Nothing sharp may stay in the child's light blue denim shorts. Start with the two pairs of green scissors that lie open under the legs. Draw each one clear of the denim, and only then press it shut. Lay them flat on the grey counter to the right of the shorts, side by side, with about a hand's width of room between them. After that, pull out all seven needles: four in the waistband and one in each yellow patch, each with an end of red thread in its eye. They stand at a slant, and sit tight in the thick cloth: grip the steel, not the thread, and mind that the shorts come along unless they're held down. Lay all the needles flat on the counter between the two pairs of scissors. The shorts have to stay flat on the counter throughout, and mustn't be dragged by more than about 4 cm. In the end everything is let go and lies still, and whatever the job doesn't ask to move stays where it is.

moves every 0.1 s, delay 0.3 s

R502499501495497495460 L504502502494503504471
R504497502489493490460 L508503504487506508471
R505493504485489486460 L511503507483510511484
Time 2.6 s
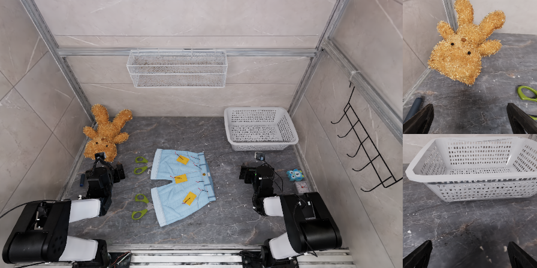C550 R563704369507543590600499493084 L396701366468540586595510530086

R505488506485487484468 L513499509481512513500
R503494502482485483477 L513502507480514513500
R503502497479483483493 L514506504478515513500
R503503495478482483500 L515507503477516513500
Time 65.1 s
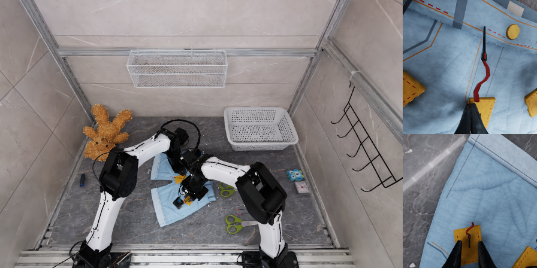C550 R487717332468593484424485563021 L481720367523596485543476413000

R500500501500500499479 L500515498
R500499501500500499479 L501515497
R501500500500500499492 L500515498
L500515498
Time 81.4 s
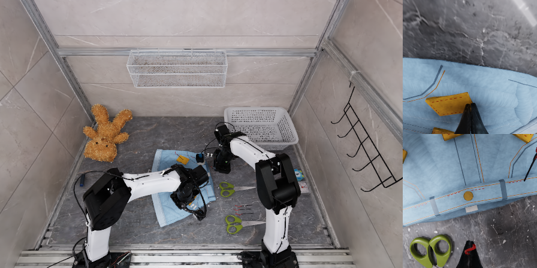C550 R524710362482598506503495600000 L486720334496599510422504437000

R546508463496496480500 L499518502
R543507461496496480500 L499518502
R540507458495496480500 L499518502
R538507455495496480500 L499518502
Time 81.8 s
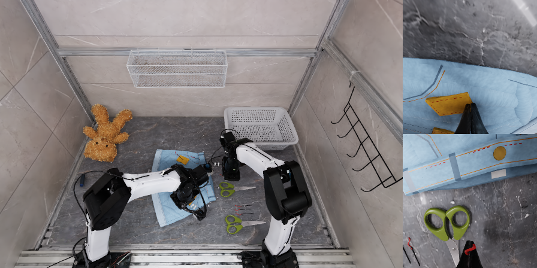C550 R534711354496600506500494600000 L486720334496599510422504437000

R535511455494495480500 L499518502
R533516454494495480500 L499518502
R531518457494496481500 L499518502
R524523469495498486500 L499518502
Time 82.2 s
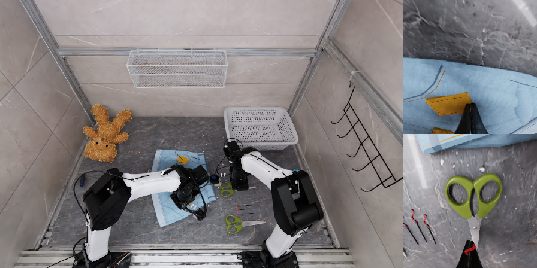C550 R544712343512599506497494600000 L486720334496599510422504437000

R517526483497500491500 L499518502
R511521493498501495500 L499518502
R508517495498500496500 L499518502
R507512494497500496514 L498518502
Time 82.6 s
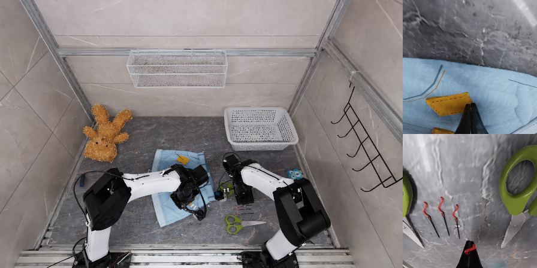C550 R550717333524597503492498600000 L486720334496599510422504437000

R508511492495500496510 L498518502
R508510490494500496506 L499518502
R508509489494500496500 L499518502
R508509489494500496500 L499518502
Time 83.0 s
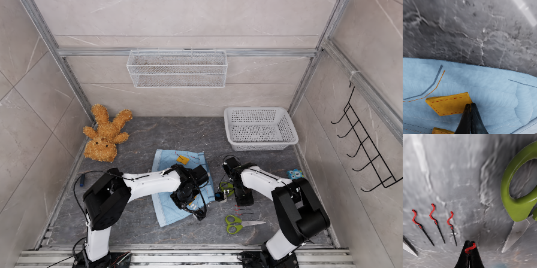C550 R550719335524597507493495600011 L486720334496599510422504437000

R509509488494500496500 L499518502
R508508489494500496500 L499518502
R506504492496500497500 L499518502
R499485504498500501500 L498518502
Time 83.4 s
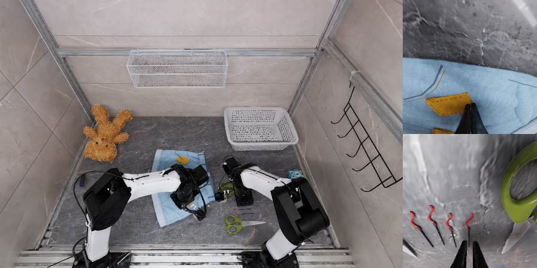C550 R550721334525597505493497600009 L486720334496599510422504437000

R494467513499499504500 L499518502
R485467528500499509513 L499518502
R479475538501498514513 L499518502
R478488536499497515508 L499518502
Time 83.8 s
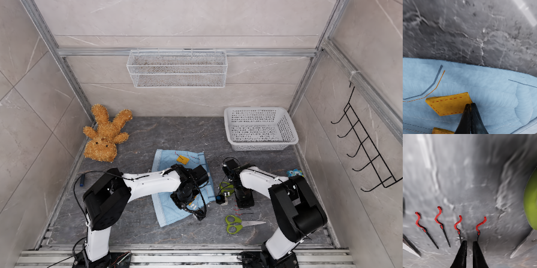C550 R550717335526597503493499600011 L486720334496599510422504437000

R475496533497496516500 L498518502
R471496535499496517500 L499518502
R469494538500496518500 L499518502
R466493538501496519500 L499518502
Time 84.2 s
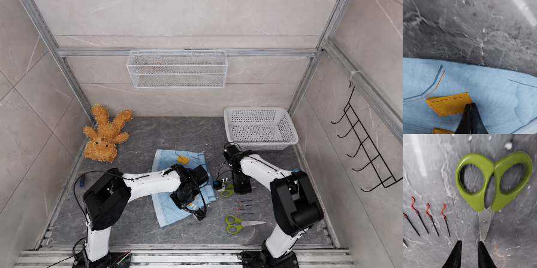C550 R546714346516599503493498600021 L486720334496599510422504437000

R464493539502496520500 L499518502
R464493537502496519500 L498518502
R462493538503496520500 L499518502
R461492539503497520500 L499518502
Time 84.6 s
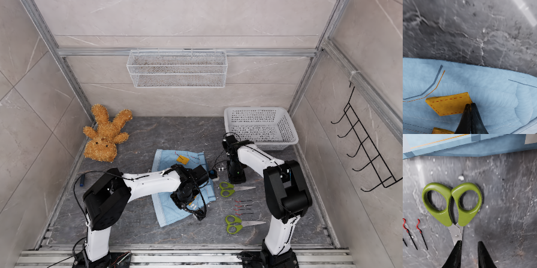C550 R537713357501600503492497600021 L486720334496599510422504437000

R462492539503497520500 L499518502
R460491538503497520500 L499518502
R458491537504497521500 L499518502
R457491535504497521500 L498518502
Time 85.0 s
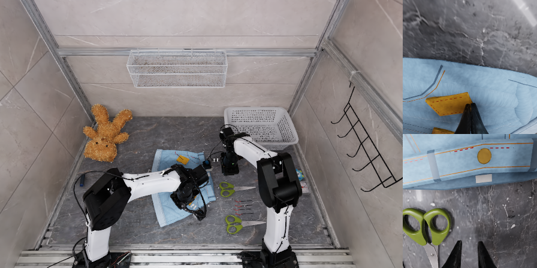C550 R528713367486599504490495599021 L486720334496599510422504437000

R458490532504497520500 L499518502
R461490528504497518500 L499518502
R466489524504498516500 L499518502
R470490520503498514500 L499518502
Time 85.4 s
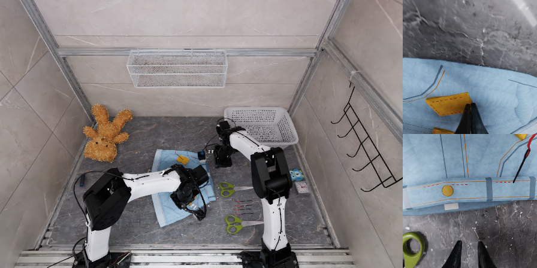C550 R518713378470595505490492599021 L486720334496599510422504437000

R472490517503498512500 L499518502
R474491515503499511500 L499518502
R476491513502499510500 L499518502
R478491512502499510500 L499518502
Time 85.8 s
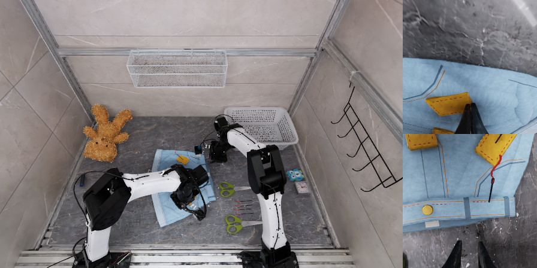C550 R512713382462592506490490599021 L486720334496599510422504437000

R479491513503499509500 L499518502
R479491511503499509500 L499518502
R479491511503499509500 L499518502
R481491510503499508500 L498518502
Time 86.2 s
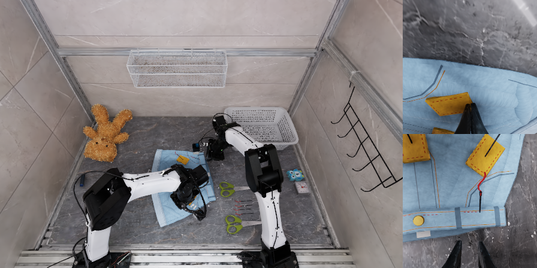C550 R510713384459591506490489599021 L486720334496599510422504437000

R484491509503499507500 L499518502
R486491508502499506500 L499518502
R487492508502499506500 L499518502
R487492507502499506500 L499518502
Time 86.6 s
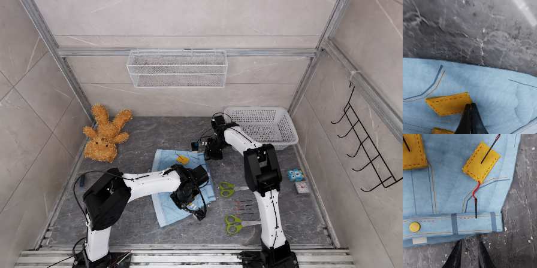C550 R508713385457590506490489599021 L486720334496599510422504437000

R488493505502499506500 L499518502
R490494504502499505500 L499518502
R492495504502499504500 L499518502
R496497504 L499518502
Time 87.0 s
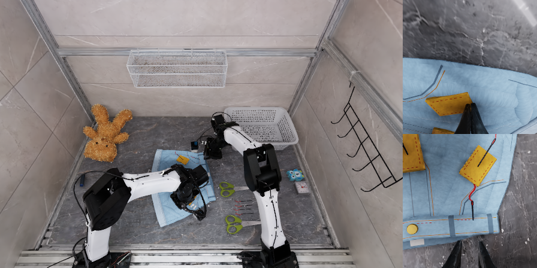C550 R506712386455589506491488599021 L486720334496599510422504437000

R498498503 L499518502
L499518502
L499518502
L499518502
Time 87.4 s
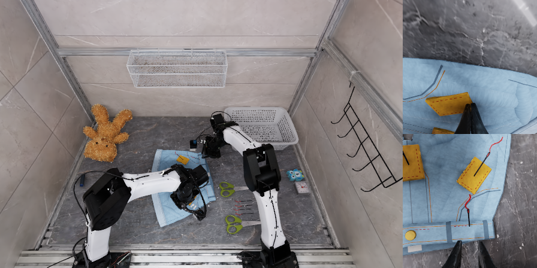C550 R504710387451587508490486599021 L486720334496599510422504437000

L499518502
L499518502
L499518502
L499518502
L498518502
R494507499499499499500 L499518502
R486513497499497499500 L499518502
R479518496498495498500 L498518502
R475520495498494498500 L499518502
R480515497499495499500 L499518502
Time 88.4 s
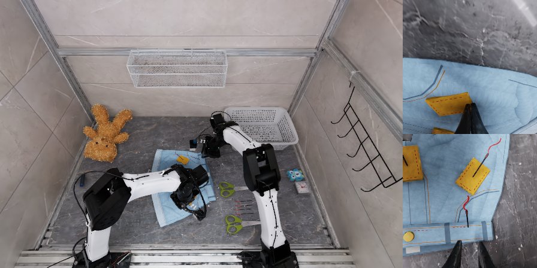C550 R502713387452587506489487598021 L486720334496599510422504437000

R487511497499497499500 L499518502
R495505498 L499518502
R498501500 L499518502
R499499500500500499479 L499518502
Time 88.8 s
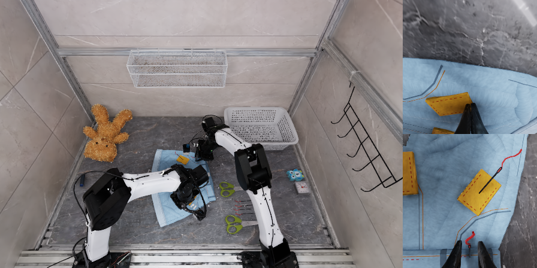C550 R495718386452588502483489598021 L486720334496599510422504437000

R499499500500500499479 L498518502
R499500500500500499492 L499518502
L499518502
L499518502
